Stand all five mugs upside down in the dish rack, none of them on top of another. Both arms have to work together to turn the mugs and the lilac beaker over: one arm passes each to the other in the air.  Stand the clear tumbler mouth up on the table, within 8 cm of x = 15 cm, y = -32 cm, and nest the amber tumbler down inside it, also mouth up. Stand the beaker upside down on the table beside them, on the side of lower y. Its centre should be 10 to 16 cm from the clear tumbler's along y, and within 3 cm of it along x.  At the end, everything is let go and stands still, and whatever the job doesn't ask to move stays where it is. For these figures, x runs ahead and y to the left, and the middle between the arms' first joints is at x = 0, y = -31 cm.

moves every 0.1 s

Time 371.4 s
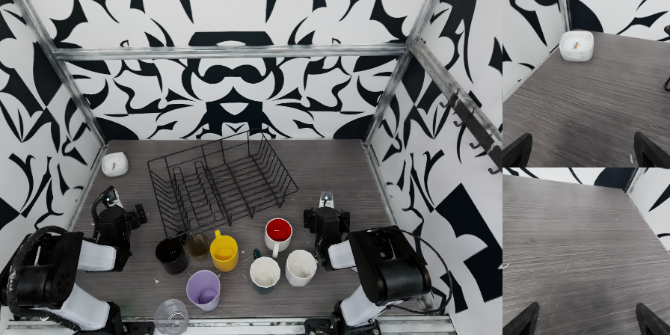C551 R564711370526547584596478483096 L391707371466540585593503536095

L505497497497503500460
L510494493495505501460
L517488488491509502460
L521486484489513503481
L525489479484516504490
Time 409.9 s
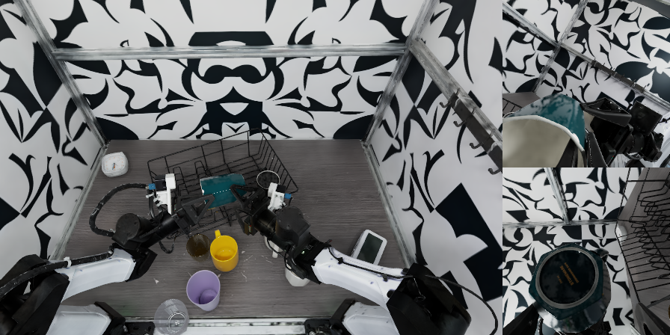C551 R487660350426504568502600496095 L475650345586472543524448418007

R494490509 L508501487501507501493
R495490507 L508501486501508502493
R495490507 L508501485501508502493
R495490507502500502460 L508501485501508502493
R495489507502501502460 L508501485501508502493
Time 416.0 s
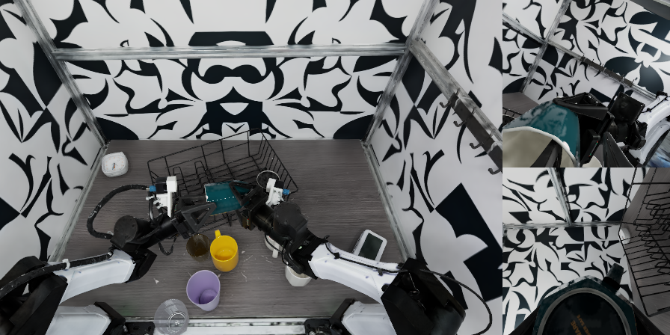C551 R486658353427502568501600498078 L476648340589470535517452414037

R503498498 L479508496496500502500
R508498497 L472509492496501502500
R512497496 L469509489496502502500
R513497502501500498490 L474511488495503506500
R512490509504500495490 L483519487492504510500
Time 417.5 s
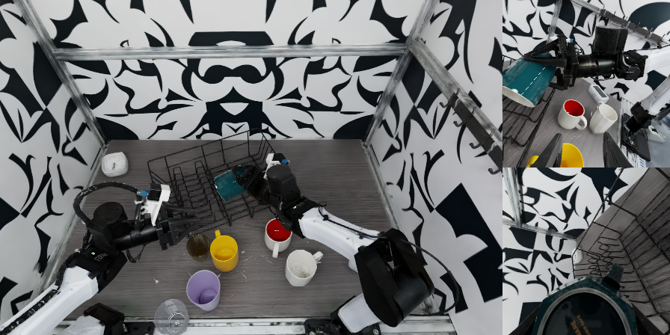C551 R491670377437534570551586504078 L467658335593511535537460416037

R503491535508500484490 L508541496488501523500
R504493537508500482490 L509546495487500526500
R503491533507501485490 L508541494487501522500
R505492536507502483490 L508541492488501524500
R507494538507502481490 L507543491488500526500
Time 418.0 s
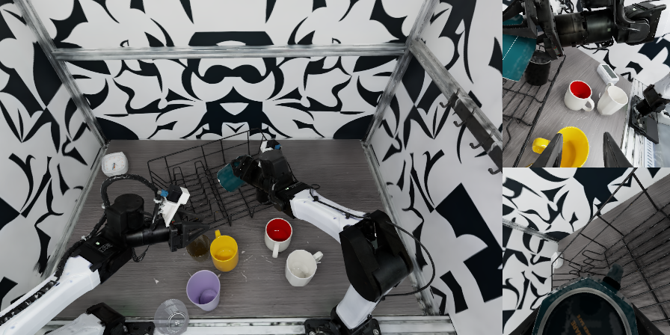C551 R491674388445544571569572509078 L471666334588533534545464418037

R505491532506502485490 L506537492489500522500
R508493536507502483490 L506538490489501524500
R510496538507502480490 L505539490488500526500
R509496546508502477490 L508540489488500530500
R510497549508503475490 L509541486488501532500
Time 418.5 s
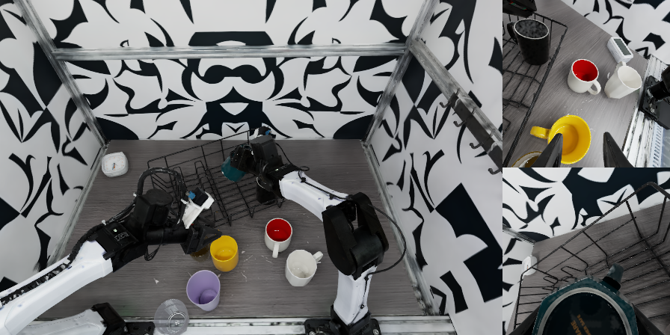C551 R491677402457552574584552513078 L478673332577556529552471419037

R512498547508504474490 L505542486488500533500
R513498545507504474490 L502542486488499534500
R514497543507504474490 L499541485488499535500
R515497540507504475490 L496538485488499534500
R515493529505504482490 L490533487489499528500
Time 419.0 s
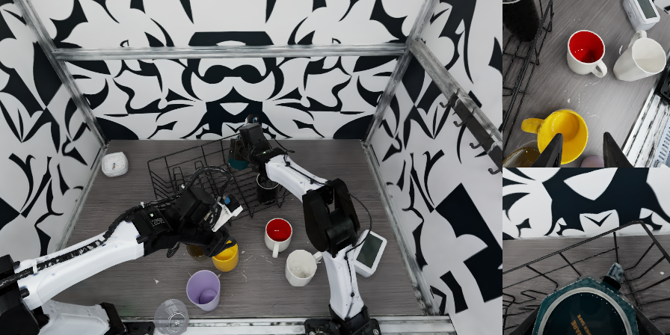C551 R492682418474557578596523515078 L486680330557579523556483419037

R515492524505504484490 L486531486489498527500
R514490522504504487490 L485529485489498526500
R512488524505504488490 L489526484489499525500
R511487519505504492490 L487524484490499521500
R511488516504504493490 L484523485490498520500
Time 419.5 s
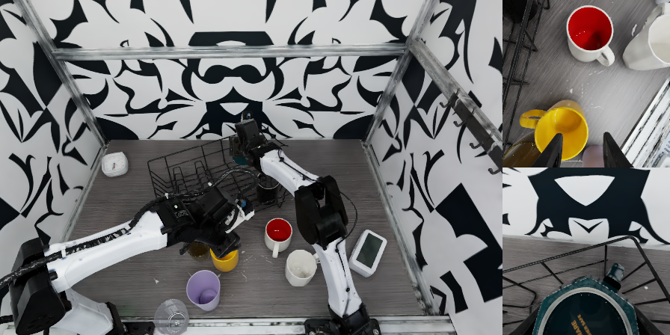C551 R493684425483558579598507516078 L488684329541589520559491420037

R510487514503504494490 L483522485491498520500
R509486516504504495490 L486521486491499520500
R509485516504504496490 L485521485491499520500
R509486514504504497490 L484520485491499519500
R509485511503504498490 L483520485491499520500
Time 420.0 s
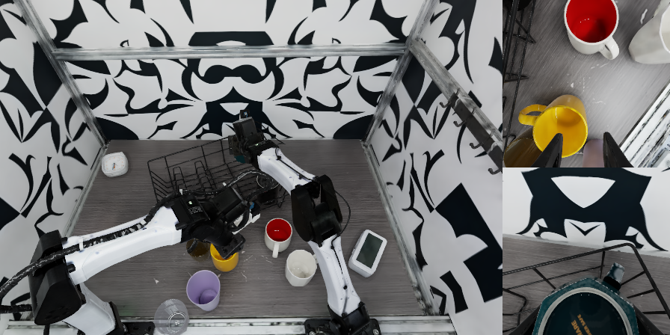C551 R493685428486558580599500517078 L489686329531593518559496420037

R510485508503504499490 L484521484490499522500
R510484507503504500490 L483520485491499520500
R509483507503504501490 L481518485492499517500
R509483507503504501490 L477516485492498515500
R509483507503504501490 L479514486493498513500
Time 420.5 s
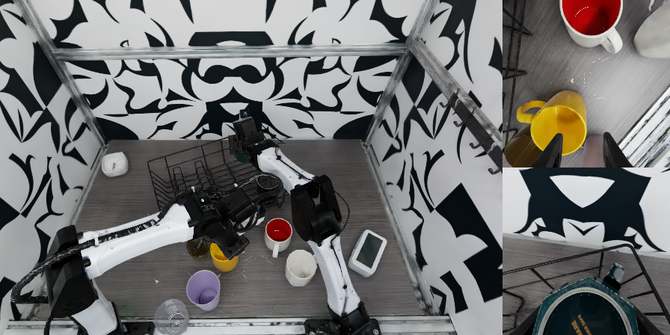C551 R494685429487558580599499516078 L490687328523596516559499419037

R508484506503504501490 L481513487493498512500
R506489504502503501490 L482514487493498511500
R503495501 L483513488494499510500
L485509490495499508500
R498499498 L488506492496500506500
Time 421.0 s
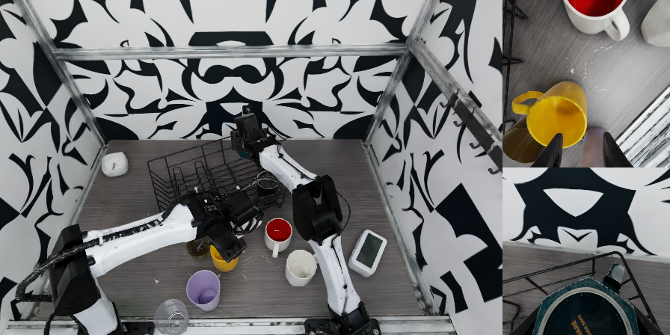C551 R496682430490557582599499514078 L487689326517598512561500420037

R498498499 L491504494497500505500
R498498500 L495503497498500503500
R499498500 L498502499
R499498500
R499498500
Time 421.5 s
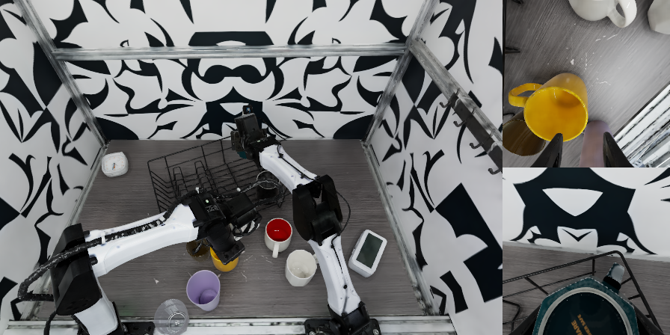C551 R496682430490557582599499513078 L485691325513599510561500420037

R499498500
R499498500
R500498500
R500498500
R500505502500498500490 L501506500501501499500
R499513503499495500490 L502512500
R498524505498491499490 L502523499500503499500
R498533506497489499490 L501528498500504500500
R498536505497489499490 L501524499500504500500
R497542502496491498490 L503522500500504499500
